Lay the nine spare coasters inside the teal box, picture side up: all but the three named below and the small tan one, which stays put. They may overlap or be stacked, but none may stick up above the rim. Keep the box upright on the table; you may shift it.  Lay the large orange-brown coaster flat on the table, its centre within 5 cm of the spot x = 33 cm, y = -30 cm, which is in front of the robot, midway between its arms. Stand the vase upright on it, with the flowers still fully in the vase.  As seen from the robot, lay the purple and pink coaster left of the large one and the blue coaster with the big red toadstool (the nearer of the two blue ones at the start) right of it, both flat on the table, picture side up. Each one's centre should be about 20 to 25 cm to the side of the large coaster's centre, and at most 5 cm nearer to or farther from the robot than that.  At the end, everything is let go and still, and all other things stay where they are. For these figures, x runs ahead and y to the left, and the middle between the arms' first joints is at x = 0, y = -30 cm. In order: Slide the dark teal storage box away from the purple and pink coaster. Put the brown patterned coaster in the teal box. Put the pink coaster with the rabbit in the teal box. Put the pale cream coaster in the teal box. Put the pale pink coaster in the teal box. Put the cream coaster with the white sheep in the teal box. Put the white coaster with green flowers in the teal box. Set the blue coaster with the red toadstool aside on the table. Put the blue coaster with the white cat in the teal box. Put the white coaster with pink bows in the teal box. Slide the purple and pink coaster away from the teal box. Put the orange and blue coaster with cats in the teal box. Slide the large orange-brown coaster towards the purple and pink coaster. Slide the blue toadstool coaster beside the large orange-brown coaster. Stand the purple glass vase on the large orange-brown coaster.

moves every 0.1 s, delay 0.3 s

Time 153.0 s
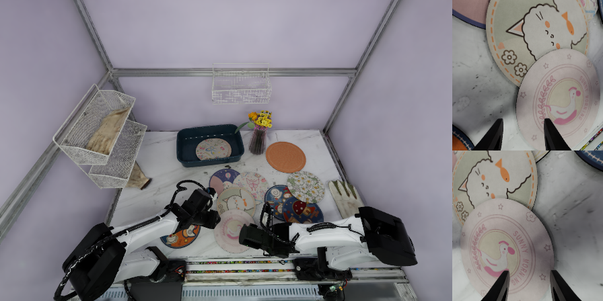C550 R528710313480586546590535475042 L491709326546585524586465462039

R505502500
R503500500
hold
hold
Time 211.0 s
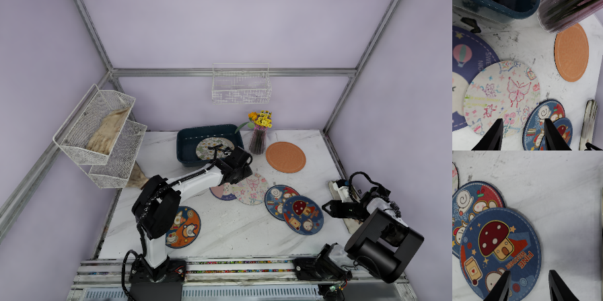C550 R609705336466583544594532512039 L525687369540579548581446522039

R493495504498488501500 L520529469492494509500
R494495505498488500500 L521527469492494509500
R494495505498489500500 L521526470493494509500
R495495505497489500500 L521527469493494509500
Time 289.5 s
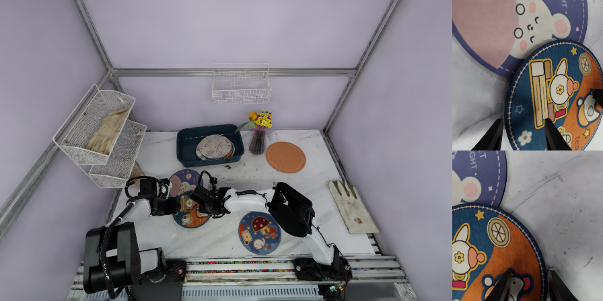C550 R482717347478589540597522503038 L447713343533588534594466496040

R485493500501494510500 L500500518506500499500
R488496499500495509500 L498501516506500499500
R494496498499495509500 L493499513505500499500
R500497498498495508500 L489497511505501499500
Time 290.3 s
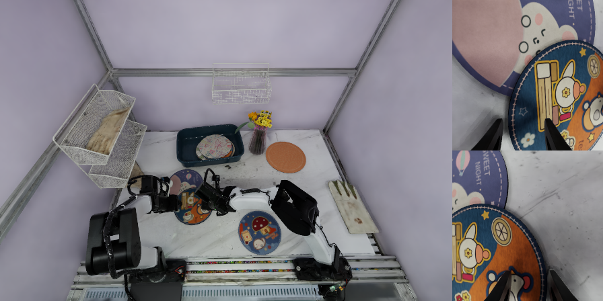C550 R482717349470586542595530506038 L445716346535587536593464497040

R504465489497497501500 L496465503511499501500
R500467489499497502500 L497474501512498502500
R497473493500498503500 L498487501508499501500
R496481494500498503500 L499499500504499501500
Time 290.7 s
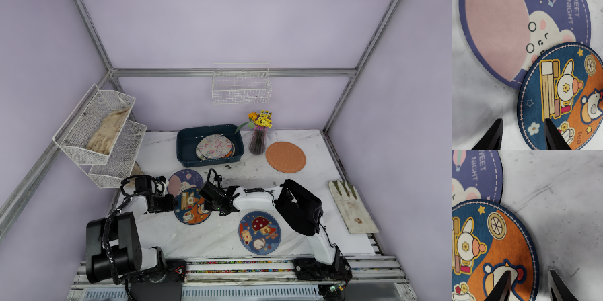C550 R485715347471587539595529506038 L443710346535585540593464496040

R496485496500498504500 L498503503503499501500
R496487498500498504500 L498504505503499501500
R497490499500499504500 L497505507504499501500
R495489499500499504500 L497503509504499502500
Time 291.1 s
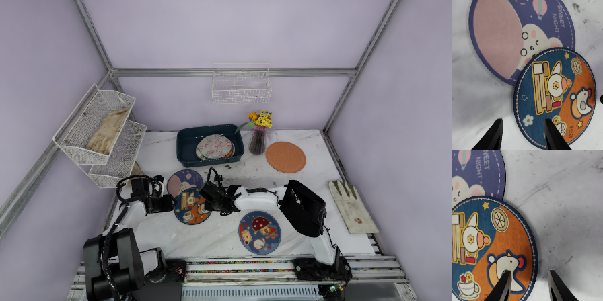C550 R486713346471588538596529506038 L443708344535583544593464495040

R495488500500499505500 L496500509504499502500
R495487500500499504500 L496497509504499502500
R495487499500498504500 L496496509504499502500
R495487500500499504500 L496496508504499502500
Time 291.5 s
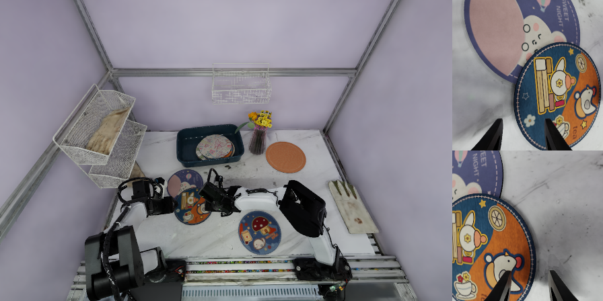C550 R486714346471588538596529506038 L443710343535583543593463495040

R495487500500499504500 L496497508504499502500
R495488500500499504500 L497497507503499502500
R496488500500499504500 L497498505
R496489501501499503500 L498499503
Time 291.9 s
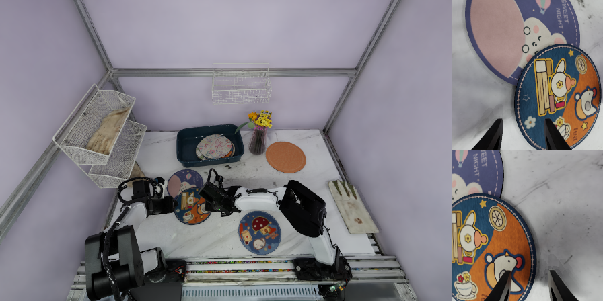C550 R486714346471588538596529507038 L443710344535583545593464495040

R498492501 L498500501
R500497501
hold
hold
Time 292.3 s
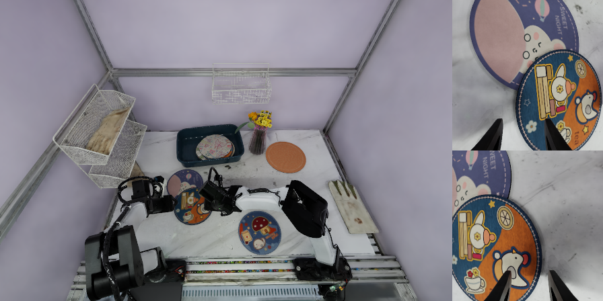C550 R485711346468587538594532507038 L442709346534582546593465494040

hold
hold
R501506502500497500500 L503504499500498500500
R502511505500494500500 L505509497500495500500
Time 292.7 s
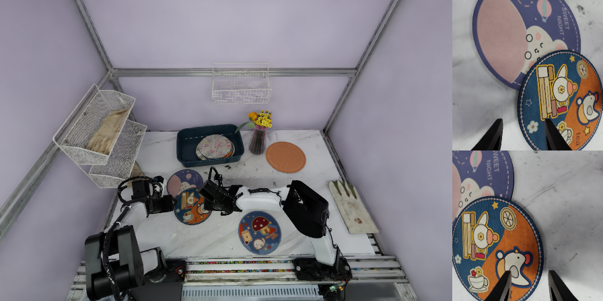C550 R485711346467586538594532507038 L442709346533582546594465495040

R501516505500492500500 L505514495500493500500
R501518507500492499500 L506516495501492500500
R499519505500494499500 L502511500502494501500
R498521502499496499500 L500506505504496501500
R500525499499497498500 L498504507504497501500
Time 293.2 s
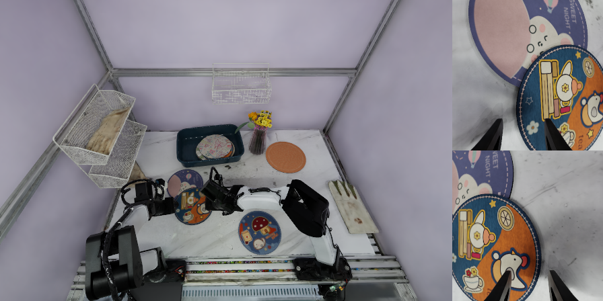C550 R485712346465586537594533512038 L444713344531583546594465500040

R501529498498498497500 L499507504503499500500
R503530498498499497500 L501509501
R502528499498500497500 L502509499
R499523499498500497500 L505509495
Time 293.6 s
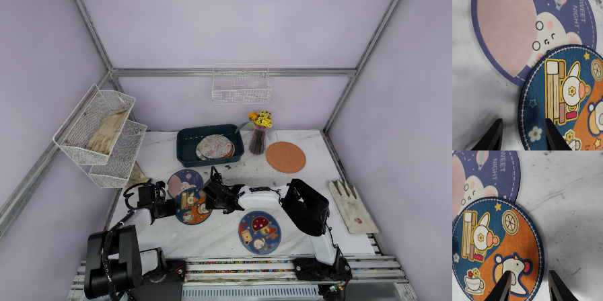C550 R484713347462585536592535516038 L444716345528582550594466503040

R495520499498500497500 L507509493497500500500
R491517498498500497500 L511508492496500500500
R487513499 L513507491495500500500
R486511498498501497500 L513506491495499499500
